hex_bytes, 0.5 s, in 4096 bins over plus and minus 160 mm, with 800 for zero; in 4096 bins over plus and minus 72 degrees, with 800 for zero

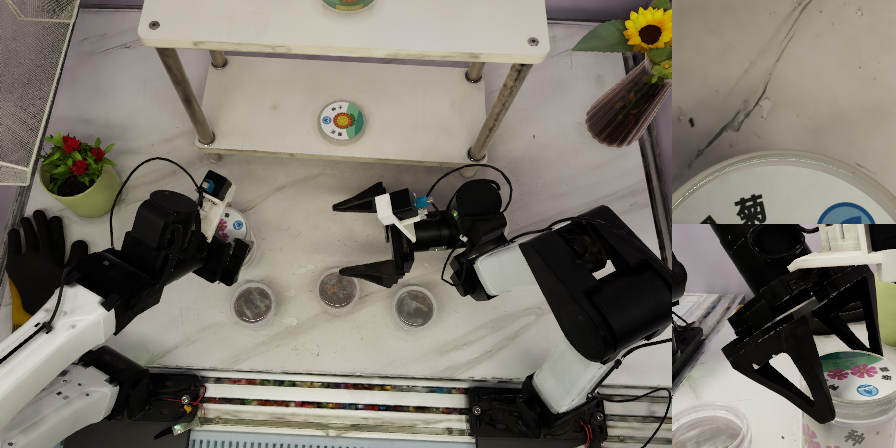R 13 718 258, -100 0 -10, -10 2 100, 91. L -177 784 290, 31 78 55, 87 -1 -49, 91. Camera 868, 0 93 36, 100 0 0

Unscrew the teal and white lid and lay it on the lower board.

8008008008008008000008027FB802800800800001
